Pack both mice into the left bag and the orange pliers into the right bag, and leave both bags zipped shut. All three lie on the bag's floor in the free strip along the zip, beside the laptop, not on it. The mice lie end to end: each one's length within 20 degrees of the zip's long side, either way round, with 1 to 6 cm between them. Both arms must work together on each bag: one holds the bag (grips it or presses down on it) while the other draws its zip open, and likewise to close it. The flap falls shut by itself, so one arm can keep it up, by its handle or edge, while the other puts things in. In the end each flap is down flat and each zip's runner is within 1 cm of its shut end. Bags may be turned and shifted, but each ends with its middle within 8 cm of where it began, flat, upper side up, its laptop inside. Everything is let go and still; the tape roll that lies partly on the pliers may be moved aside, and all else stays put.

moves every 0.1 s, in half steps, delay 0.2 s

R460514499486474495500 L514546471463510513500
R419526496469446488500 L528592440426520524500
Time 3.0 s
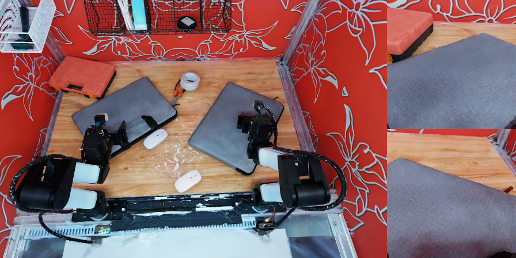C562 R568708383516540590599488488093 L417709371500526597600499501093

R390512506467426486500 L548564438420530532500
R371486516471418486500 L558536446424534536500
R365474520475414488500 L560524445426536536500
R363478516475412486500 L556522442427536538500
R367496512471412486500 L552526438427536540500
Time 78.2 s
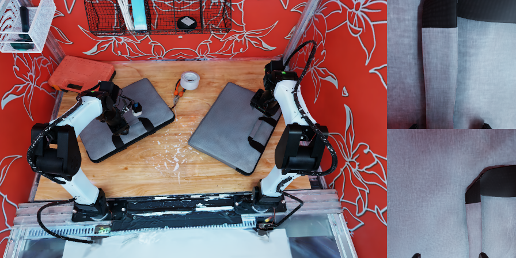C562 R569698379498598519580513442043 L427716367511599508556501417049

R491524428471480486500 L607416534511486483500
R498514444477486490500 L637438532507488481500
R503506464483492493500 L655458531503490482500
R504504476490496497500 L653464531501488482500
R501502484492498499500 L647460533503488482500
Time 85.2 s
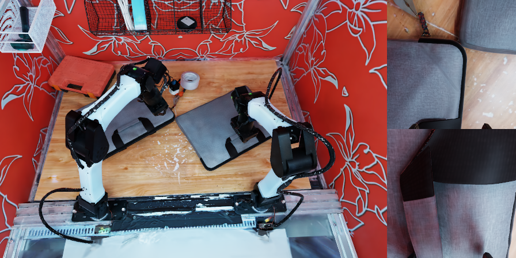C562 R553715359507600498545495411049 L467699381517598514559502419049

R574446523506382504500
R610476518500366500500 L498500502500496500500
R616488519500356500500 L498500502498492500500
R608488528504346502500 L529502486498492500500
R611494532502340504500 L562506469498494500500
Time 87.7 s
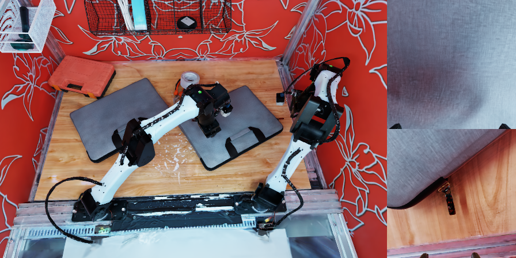C562 R610712385483599500513502599032 L517713366517598508548499412075

R498504496
hold
R502496502
R502496502
R502496502
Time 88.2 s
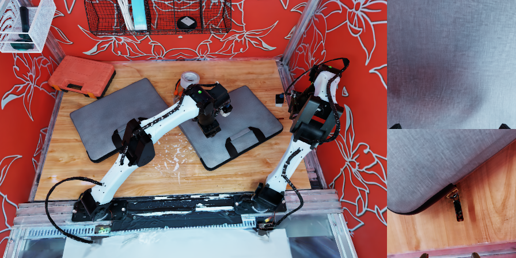C562 R609713384481598498512504599032 L517713366516598508549499413075

R502496502
R502496502
R502496502
R502496502
R502496502
R497502516506498500500 L499510510502498498500
R494506529512494501500 L495522520504498496500
R490522531510494501495 L489534519
R488540525508494501495 L485534517502498498500
R481554515504494504500 L489514517
R479560510 L491516515504498498500
R485552509502496502500 L489520511
R487546509502496500500 L487524511500498504500
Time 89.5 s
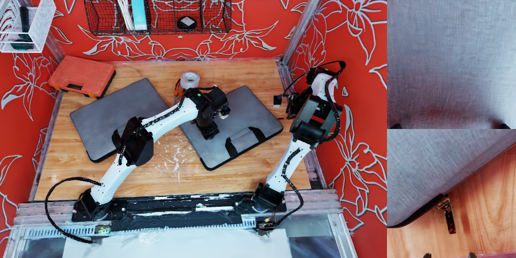C562 R607718385480598501511502599028 L516719367517598508549498413075

R491536509502498500500 L487524511
R488532507500498502500 L487524511
R492522507 L487524511
R495516508 L487524511
R494516506 L487524511
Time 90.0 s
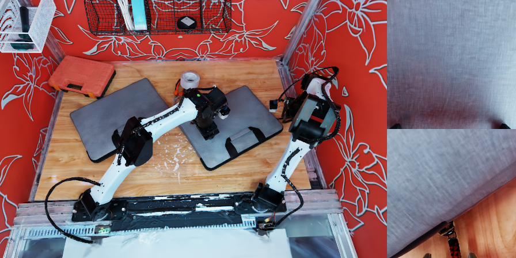C562 R605724385479598500510502599028 L516719367517598508549498413075

R494516504 L487522511
R494516504 L487524509
R492516503 L487522509
R494514502498498500472 L489522509
R496508502498498500472 L487518509
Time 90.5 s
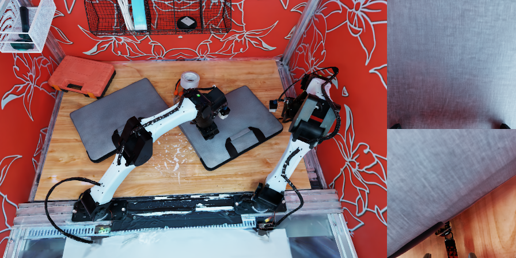C562 R605725385479598501510501599028 L516719367518598507549498413075

R498504500498500500491 L487518509
R498502500498500500493 L489518509
R498502500498500500493 L487518509
R498502500498500500493 L487518509
L487518509
L487518509
L488516507
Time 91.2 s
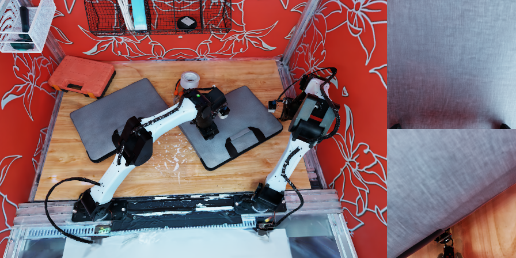C562 R605726386479598500509502600007 L516720367518598507549497413075

L488516507
L488514507
L488514507
L488514507
L488514507
L488514507
L488514507
L488514507
L488514507
L488514507
R505500488506508500493 L488514507
R510500479512516497493 L488514507
R519500464522526494493 L488514507
R525498452525530492493 L488514505
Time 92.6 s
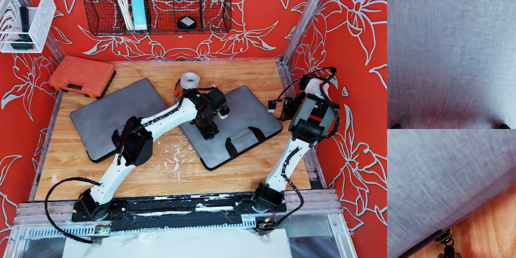C562 R604726386479598501511501599007 L516720367518598507550497413075

R525498452527532490493 L492514503
R523498462529532490493 L494512502
R516498477527534492493 L496512502
R513498481524536496492 L496512502
R511498489522536496492 L496512502
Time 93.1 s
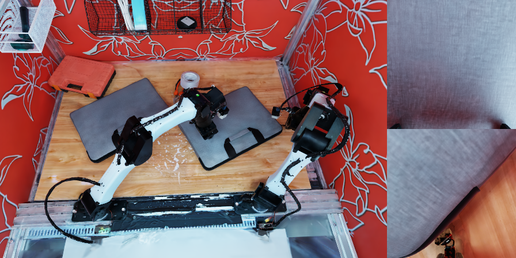C562 R608726375487598516535490593008 L515720367517598507549498413075

R509498491522538496492 L496512502
R509498491522540496492 L496512502
R511498491522544496492 L496512502
R511498491522546496492 L496512502
R511500489522548496492 L496512502
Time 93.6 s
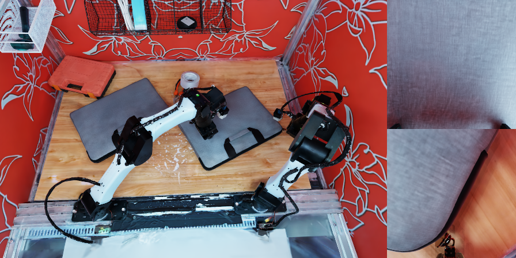C562 R609726370494597524559484579009 L515720367517598508549498413075

R507500485522548498492 L496512502
R503500484520548501492 L496512502
R499500486518548503491 L496512502
R495502488518546503491 L496512502
R491502489516548503491 L496512502
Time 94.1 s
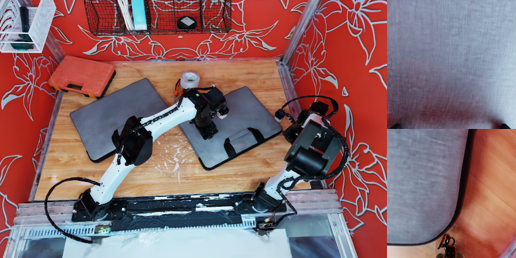C562 R607726365501595531579480558009 L515720367517598508549498413075

R485502487516550505491 L496512502
R475504486515542507491 L496512502
R465504485513532509491 L496512502
R452504481509520513491 L496512502
R440504478509512517491 L496512502
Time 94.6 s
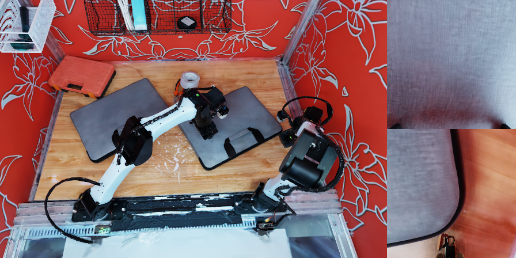C562 R604726361507594534593481532009 L515720367517598508549498413075

R426504471508508521492 L496512502
R411504464506504528492 L496512502
R401504459504500528492 L496512502
R396504456504498526492 L496512502
R417504466504496522492 L496512502
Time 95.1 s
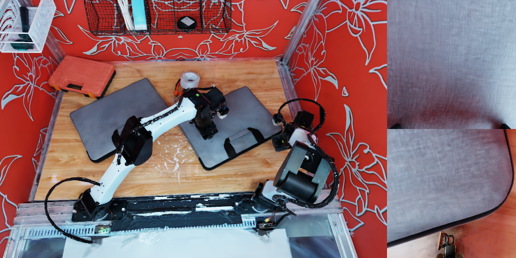C562 R594726356505594534597486522009 L515720368517598508549498413075

R419502464503494520492 L496512502
R419502462501494518492 L496512502
R427502465501492514492 L496512502
R425502461501492514493 L496512502
R423502460501492512493 L496512502
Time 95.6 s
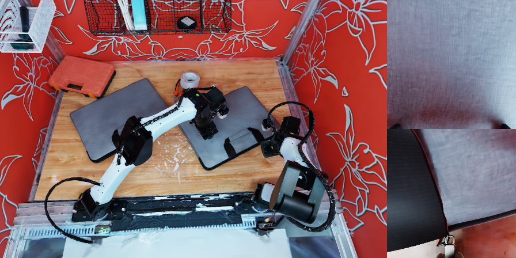C562 R580726349497594533597494523008 L515720368517598508549498413075

R433502465501492510493 L496512502
R429500463501494510493 L496512502
R427500461501496508493 L498512500
R437500465502496506493 L498512500
R435500463500498506493 L500512500
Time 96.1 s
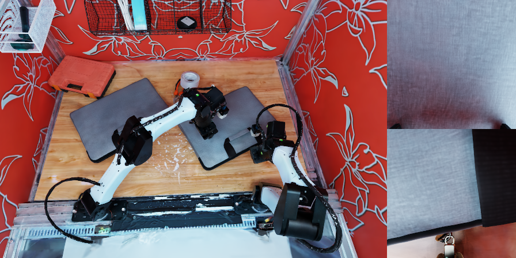C562 R568726342493595531596498527008 L515720368517598508550498413075

R435500461 L502512498
R443500466 L502512498
R443500464500504504493 L502512498
R439500462500506504493 L504512498
R449500468 L504514498
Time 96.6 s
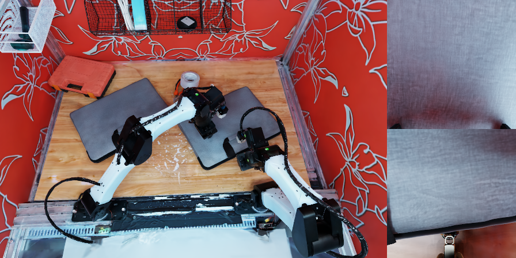C562 R554726335492595529595499531008 L514720368517598508550498413075

R449500466502512504493 L504514498
R451500468502518502493 L504514498
R454500469502516502493 L504514498
R462496477502518502493 L502514498
R473496482502520502493 L502514500
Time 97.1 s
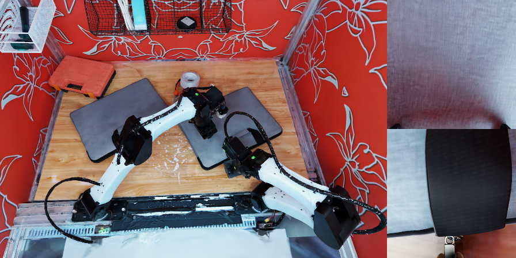C562 R541726328490595529595500533007 L514720368517598507550498413075

R475496484502516502493 L502514500
R481496487502514502493 L502514500
R487496491502510502493 L502514500
R489498491502508502493 L502514500
R491498491 L502514498
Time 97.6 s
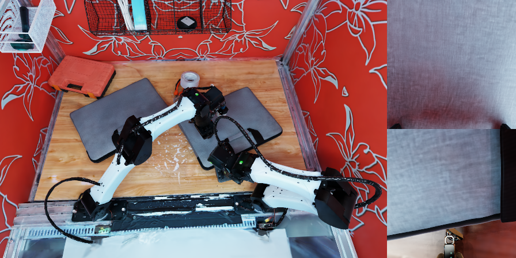C562 R533726324493595529597500525008 L514720368517598507550498413075

R491500491 L502514498
R491500491 L502514500
R491500491 L502514500
R495500492 L502514498
R502500496 L502514498
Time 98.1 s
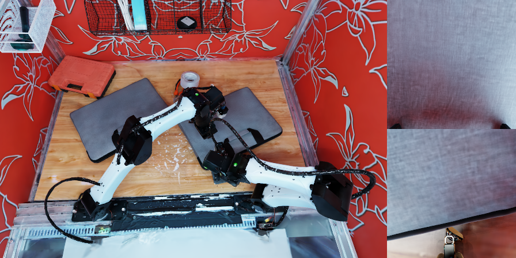C562 R530726322493595530597500522008 L514720368517598507550498413075

R504500498 L502514500
R506500498 L502514500
R506500498 L502512500
R506500498 L502512500
R506500498 L502512500
R506500498 L502512498
R506500498 L502514500
R504500498 L502514500
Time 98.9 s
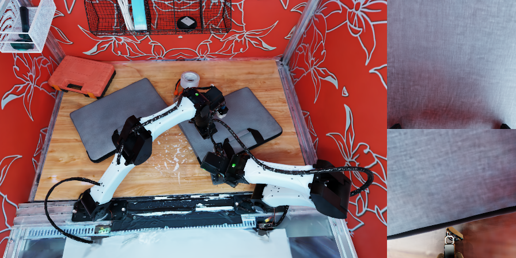C562 R529726322493595530598500522008 L514720368517598507550498413075

L502514500
L500514500
L502514500
L500514500
R502500500500502500523 L491500493499500508500
R502500500500502500523 L483488485495500510500
R516502499500508494518 L521452514510500493500
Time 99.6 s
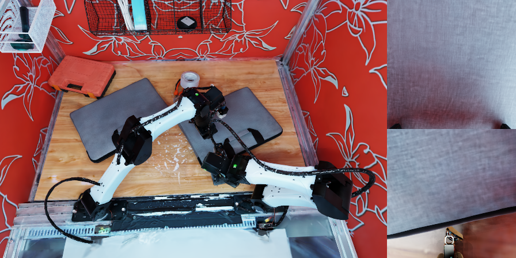C562 R530726321493595530597500523009 L515720368517598507550497413075

R515498507504512494500 L560422546526502474500
R510472505512512497500 L529410510527504462496
R508448503518510499500 L489400459523508454500
R486416507527500506500 L432392399520512450490
R465392517531492516500 L415380378522514444493
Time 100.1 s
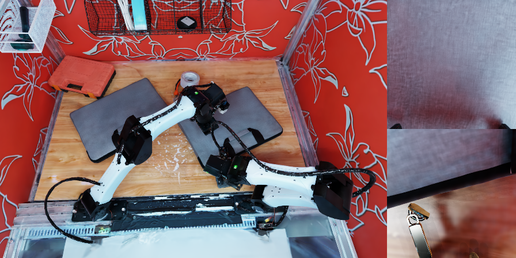C562 R536727317502597525598492520029 L514718372520597516551504414074

R459392539532488520500 L421382382527516434490
R462402557532488520500 L429382387527518430493
R477418592531494516500 L438392396527518432490
R485424617533496516500 L440402398525516436493
R491424643537504515500 L460414419524516444493
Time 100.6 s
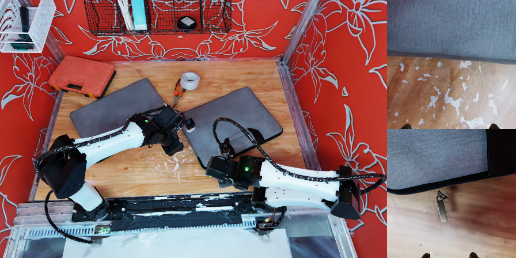C562 R534712318494594535597497526029 L483710346536590523550503413059

R484420658542504519500 L475422434520514450500
R466420665544504519500 L505434462513514463500
R452426668546504519500 L522448474508516471500
R428438668543502517500 L533456482504516478500
R414444669546504519500 L531460482503516480500
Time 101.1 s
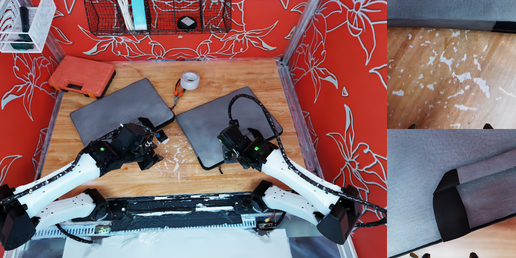C562 R539704340497589546599496513029 L469703335553578534551503414051

R392450670545504517500 L529460482503514480500
R381456673547504517500 L529460482503514480500
R371462676545506515500 L527462482503512482500
R367468674545506513500 L521468486501510486500
R363468675545508513500 L515480491499508492500
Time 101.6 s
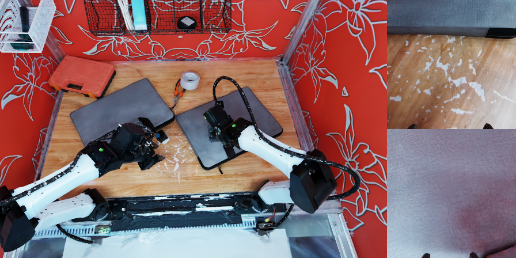C562 R526706363498585553599495512029 L471701334557575533548502413051

R365470675545508513500 L510488495500504496500
R365472675543508513500 L506490500
R364476673541508511500 L504490502
R365478680541508513500 L502492502
R369480684541506515500 L500496502
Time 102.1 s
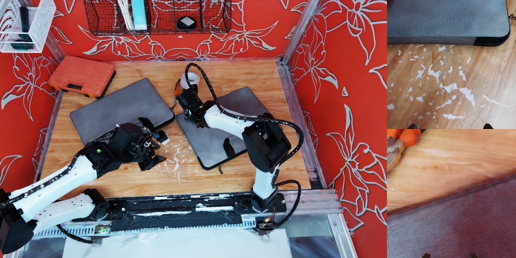C562 R502711389499579562599493511029 L473699332562572531545500411051

R405484674539508513484
R440488661537508511484
R472486638533510510484
R492482631533512510493
R497476598529510508500
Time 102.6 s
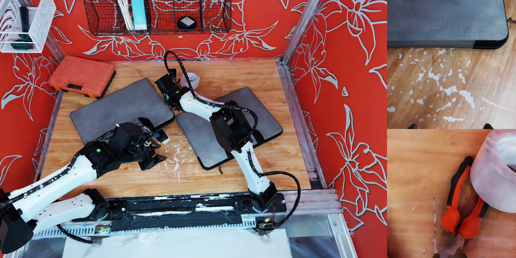C562 R481716416496571570599496510012 L473698333562572532545500411051

R495470569527508506500
R491468547523504506500
R489466543523504506500
R489468541523504508500
R489468541523504508500
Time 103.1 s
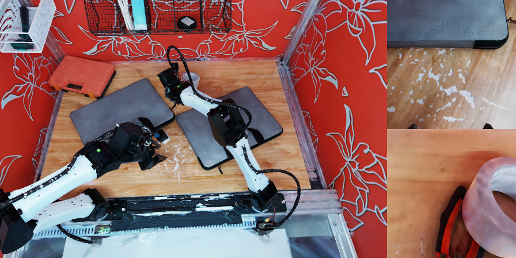C562 R483717425498568573600496506005 L473698333562572532545500411051

R491472537521504508500
R490478529517504507500
R491484519512502505500
R493488513508502505500
R496492506
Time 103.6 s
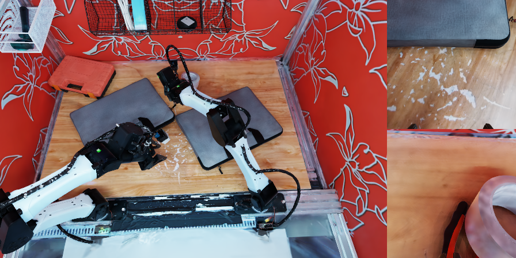C562 R482715429498563578600497505005 L473698333562572532545500411051

hold
hold
hold
R502504498
R502504498
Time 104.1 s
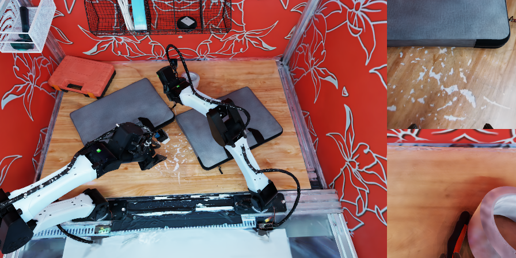C562 R481713431497560580600499504005 L473698333562572532546500411051

R500504498
R500504496
R500504498
R502504498
R502504498
R497520512496496498500
R494538529494494496500
R486542555500492500500
R487542573504494504500
R510528555504494504500
R526510530502494502500
R539494507502494500500
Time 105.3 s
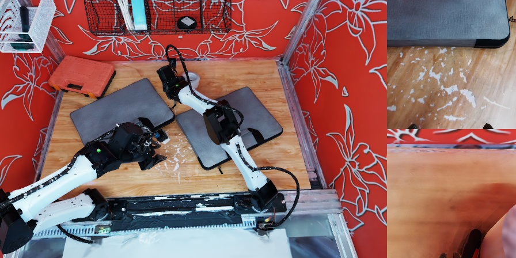C562 R479720439496559581600500505005 L473698333562572532546500411051

R542482499502492502500
R552482492500494500500
R558484492
R564488491498496496500
R567492487494498494500
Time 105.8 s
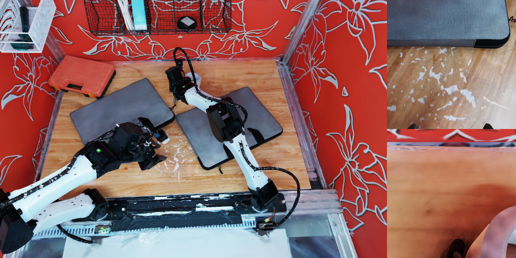C562 R487723441495558581600501505005 L473698333562572532546500411051

R551486488496502496500
R541492487494504496500
R524494450484512497500
R518496414474522496500
R497484380466532497533
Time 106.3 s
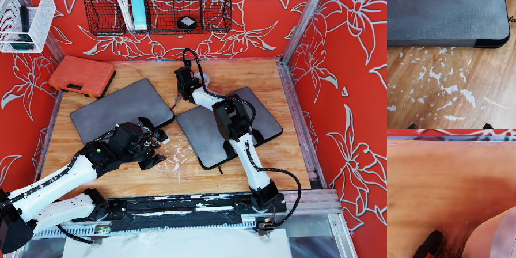C562 R496724440497560580600500503005 L473698333562572532546500411051

R474472362464536497533
R450458365468534500540
R445448380474532502527
R456442417484528505530
R470454446490524505516
